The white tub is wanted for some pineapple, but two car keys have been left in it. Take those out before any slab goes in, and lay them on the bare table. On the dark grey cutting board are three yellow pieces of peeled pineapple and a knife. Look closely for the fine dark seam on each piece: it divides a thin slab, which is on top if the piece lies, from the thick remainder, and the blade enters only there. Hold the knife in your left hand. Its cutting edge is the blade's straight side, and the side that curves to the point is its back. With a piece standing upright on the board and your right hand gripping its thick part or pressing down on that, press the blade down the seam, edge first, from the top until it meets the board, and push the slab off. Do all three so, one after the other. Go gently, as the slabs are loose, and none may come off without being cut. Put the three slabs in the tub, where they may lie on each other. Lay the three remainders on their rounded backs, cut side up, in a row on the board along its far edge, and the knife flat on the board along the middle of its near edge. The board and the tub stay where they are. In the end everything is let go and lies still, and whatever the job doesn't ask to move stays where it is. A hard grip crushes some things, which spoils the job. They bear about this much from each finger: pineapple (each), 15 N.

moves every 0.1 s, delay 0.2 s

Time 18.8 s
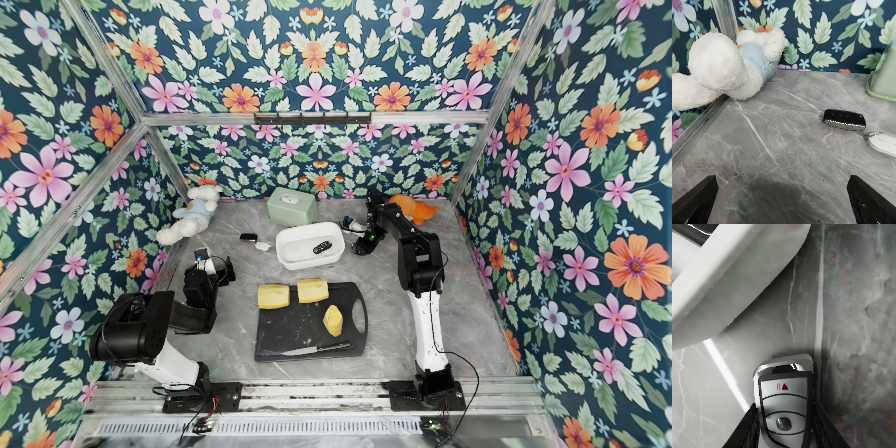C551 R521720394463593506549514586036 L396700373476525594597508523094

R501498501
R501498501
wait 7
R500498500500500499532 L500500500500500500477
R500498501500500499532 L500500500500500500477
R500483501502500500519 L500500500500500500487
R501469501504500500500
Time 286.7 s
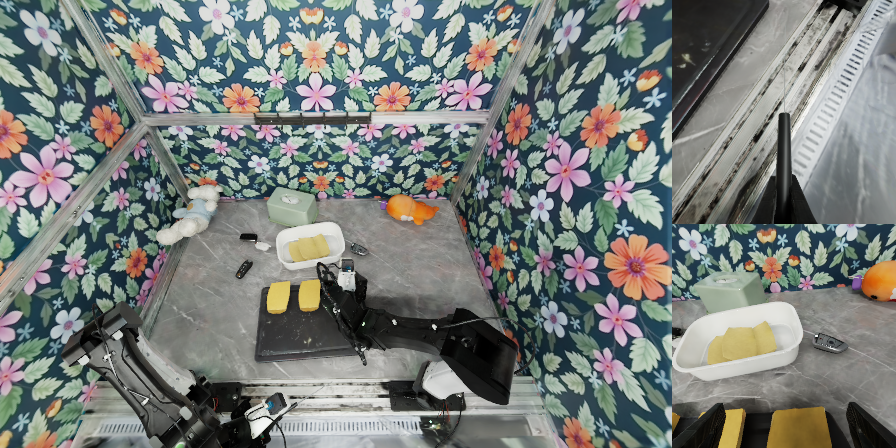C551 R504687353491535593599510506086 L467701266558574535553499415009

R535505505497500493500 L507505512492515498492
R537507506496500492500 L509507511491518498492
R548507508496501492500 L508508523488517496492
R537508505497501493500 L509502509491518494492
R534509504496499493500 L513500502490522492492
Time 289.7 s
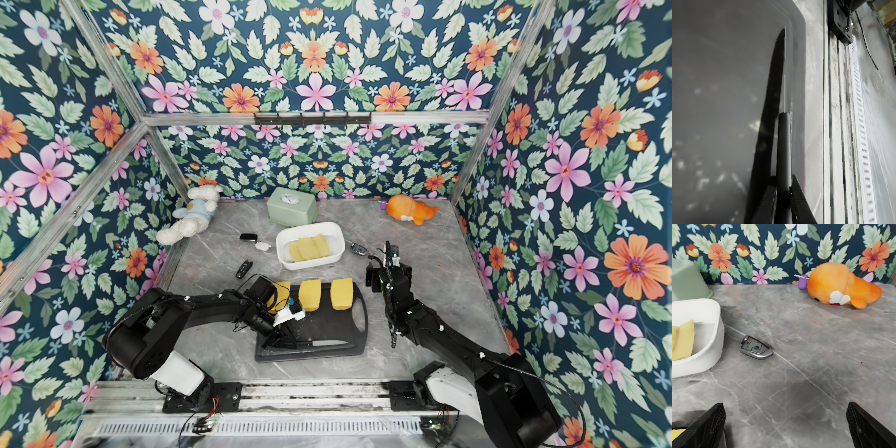C551 R537687361499542591600499502086 L472716307575557467511440421009

L503495497497501495492
L502496497498501497492
L501498498
hold
hold
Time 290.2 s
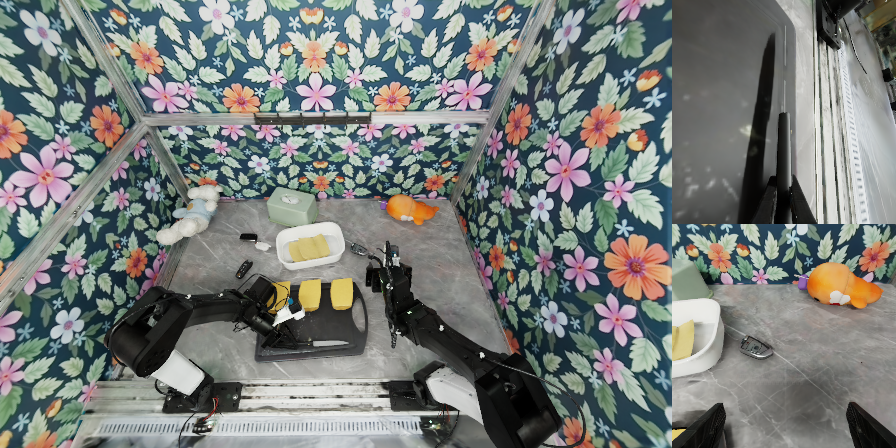C551 R537687361499542591600499502086 L473714306577552464507437423009

hold
hold
L500499499500500500520
L500497497500500500520
L500496495500500500516
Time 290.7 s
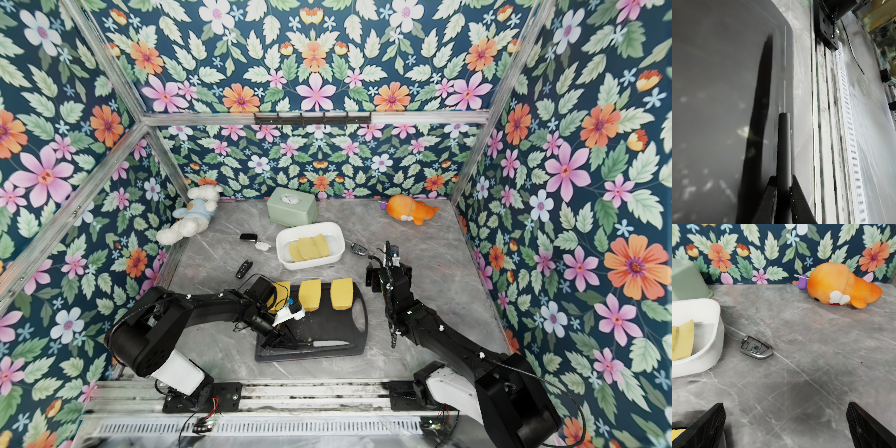C551 R537687361499542591600499502086 L473714306578552464507437423011

L500495494
L500492496
L499490498
L497481504
L495472510
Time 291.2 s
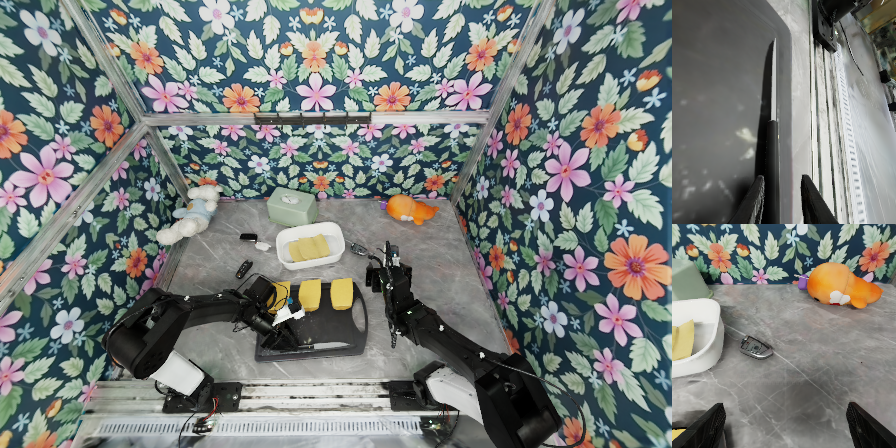C551 R537687361499542591600499502086 L473713306578552465507437422028

L488456514500498501500
L479446513500497501500
L467451507499490502500
L461460503496485502500
L459474498494481502500
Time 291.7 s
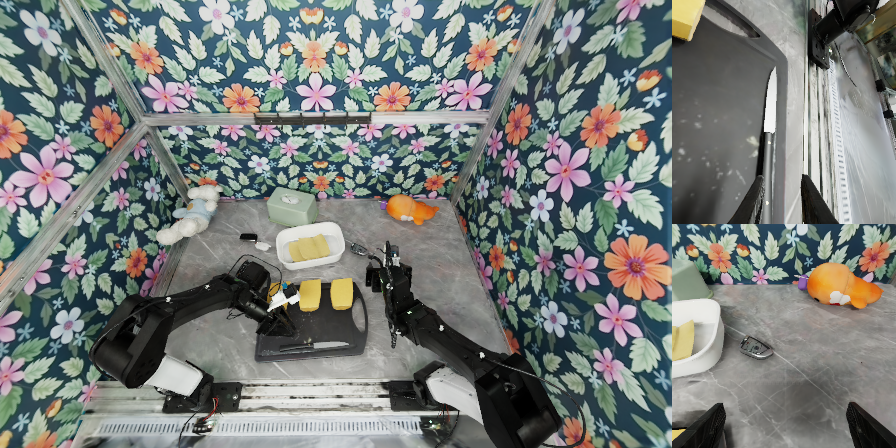C551 R537687361499542591600499502086 L470700314580552470509440421028

L463482499494479502500
L466488498494479502500
L467490499494478502500
L470491500494479501500
L474493499494481501500
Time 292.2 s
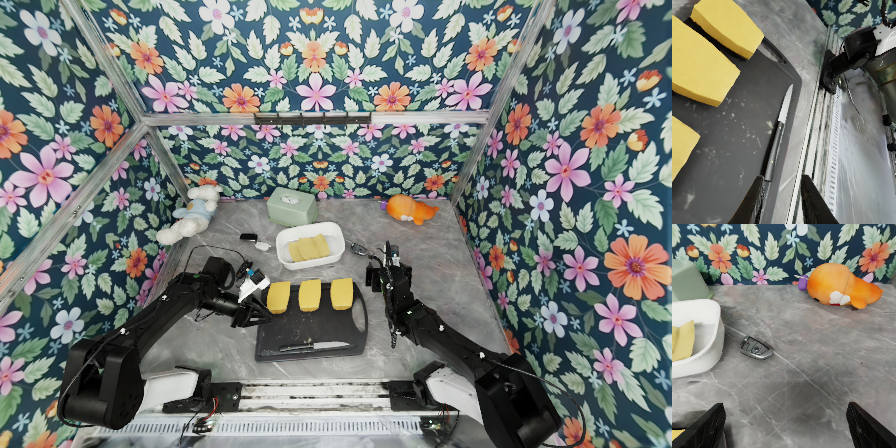C551 R537687361499542591600499502086 L455689320586552494531440426028

L480495498494484501500
L488498495494490500500
L490499495494492500500
L491500495495493500500
L491499496495492500500
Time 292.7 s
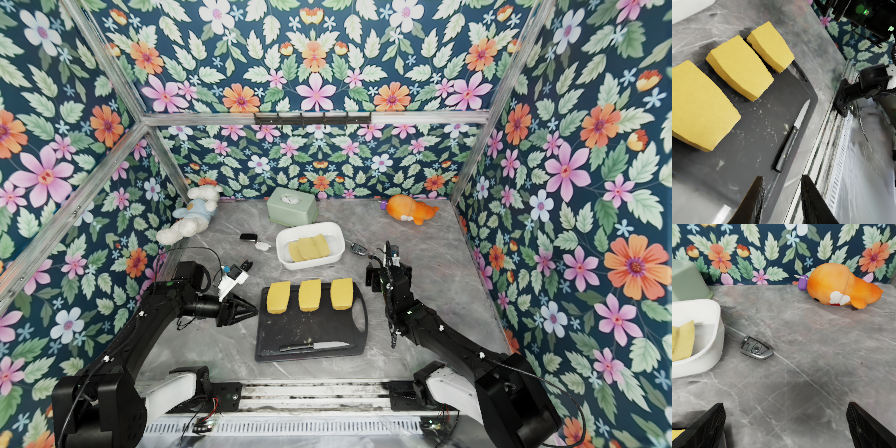C551 R537687361499542591600499502086 L445685323585552513547440435028

L492498495496493500500
L492498495496493500500
L492499496496493500500
L493499496497493500500
L496499495497495500500
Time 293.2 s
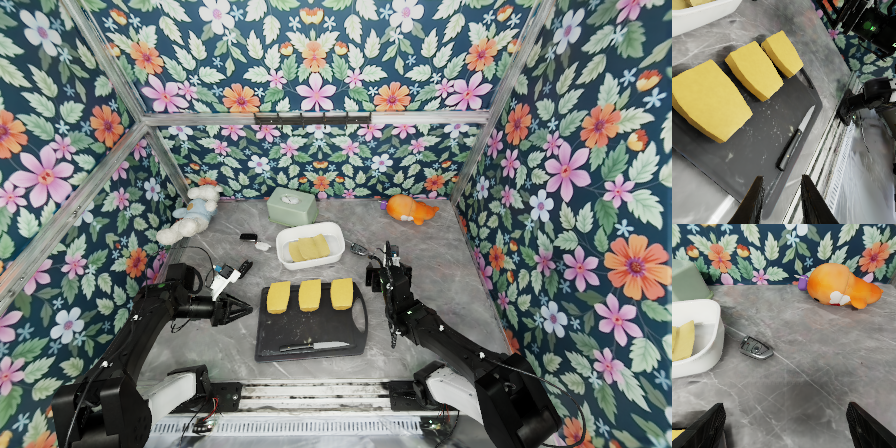C551 R537687361499542591600499502086 L441684324583552520552439441028

L498500494497497500500
L500502494496498500500
L500502494496499500500
L500502494496499500500
L500502494497499500500
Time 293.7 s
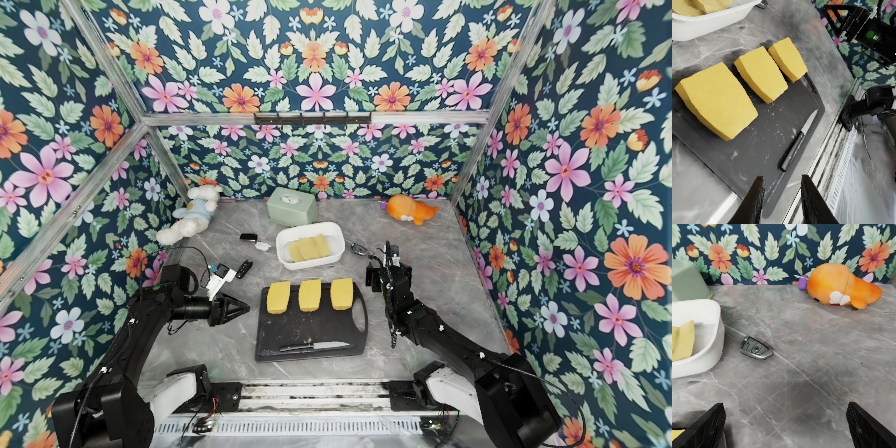C551 R537687361499542591600499502086 L439683324582552524555439443028

L500502495
L500502496
L500501498
hold
hold
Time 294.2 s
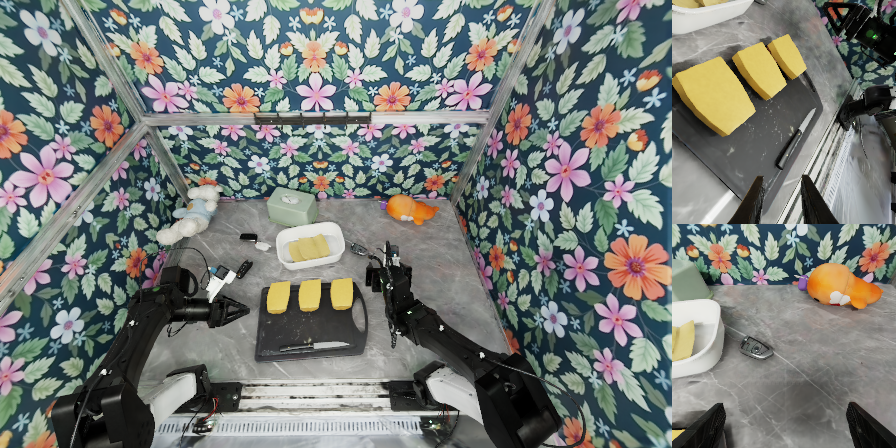C551 R537687361499542591600499502086 L440684323582552523555437445028

hold
hold
hold
hold
hold
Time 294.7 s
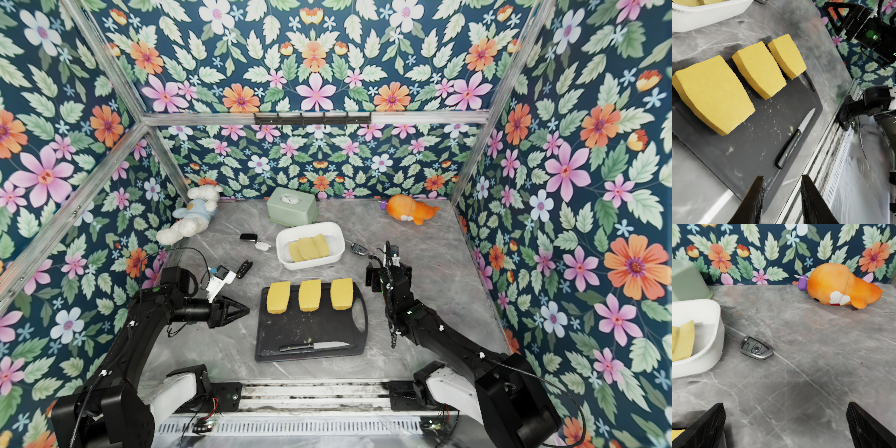C551 R537687361499542591600499502086 L440684323582552523555437445028

hold
hold
hold
hold
hold
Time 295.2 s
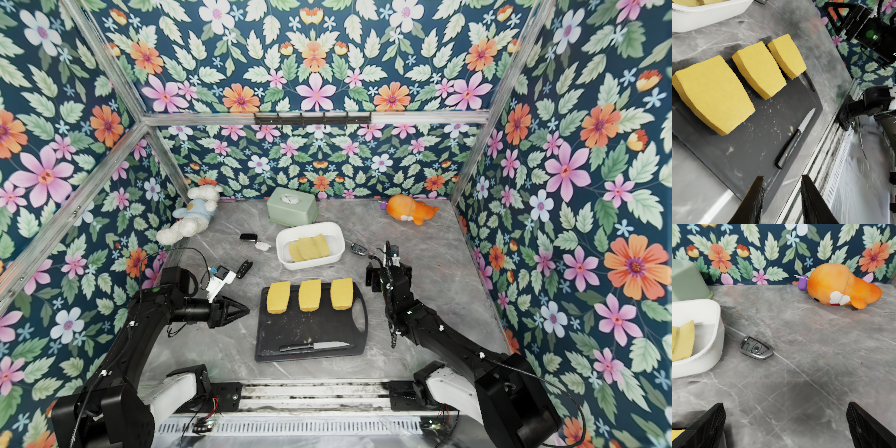C551 R537687361499542591600499502086 L440684323582552523555437445028

hold
hold
hold
hold
hold
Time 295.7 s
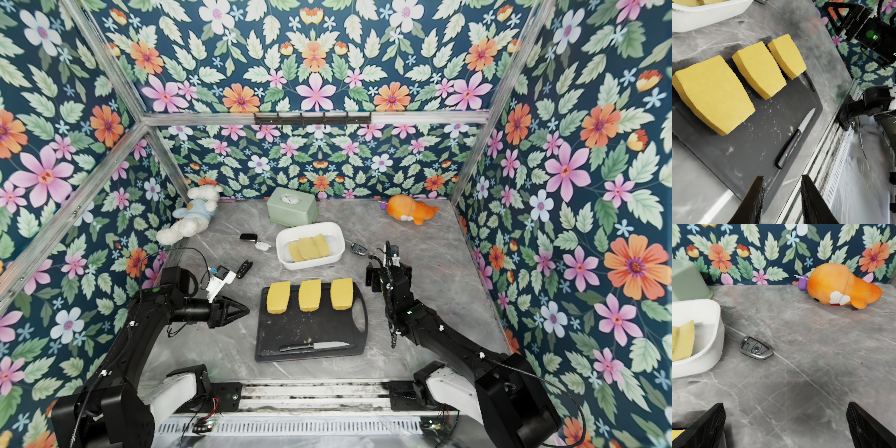C551 R537687361499542591600499502086 L440684323582552523555437445028

done
